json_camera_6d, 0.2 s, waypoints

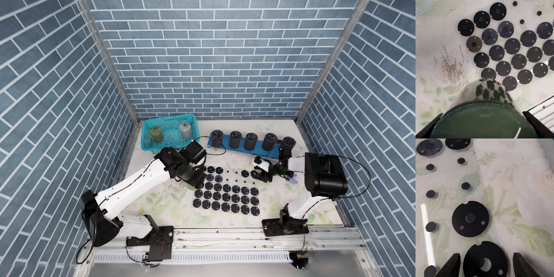R 269 191 953, -68 24 69, 35 -73 59, 54. L -65 169 741, 16 40 90, 85 41 -33, 78. Camera 883, -1 -63 -78
{"right": {"position": [0.269, 0.191, 0.953], "rotation": [-0.646, -0.643, -0.412, 0.347, -0.728, 0.592], "gripper": 0.054}, "left": {"position": [-0.065, 0.169, 0.741], "rotation": [0.501, -0.822, 0.272, 0.850, 0.408, -0.333], "gripper": 0.078}}

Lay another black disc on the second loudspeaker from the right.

{"right": {"position": [0.270, 0.194, 0.954], "rotation": [-0.646, -0.647, -0.405, 0.349, -0.722, 0.597], "gripper": 0.054}, "left": {"position": [-0.065, 0.169, 0.741], "rotation": [0.495, -0.825, 0.272, 0.854, 0.404, -0.328], "gripper": 0.066}}
